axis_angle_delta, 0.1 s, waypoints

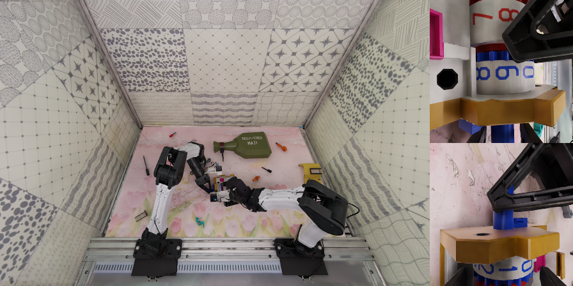R 245 16 46, 51 48 -71, 79 6 61, 66. L 252 88 35, -67 -49 -55, -63 -1 78, 32. Camera -128 62 882, 63 0 -77, 0 -100 0

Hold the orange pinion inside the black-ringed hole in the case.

right position: -0.1 0.1 0.2; rotation: 0.75 0.63 0.21 0.6; gripper: 6.6
left position: 0.0 0.0 0.0; rotation: 0.73 0.19 0.66 0.6; gripper: 3.3
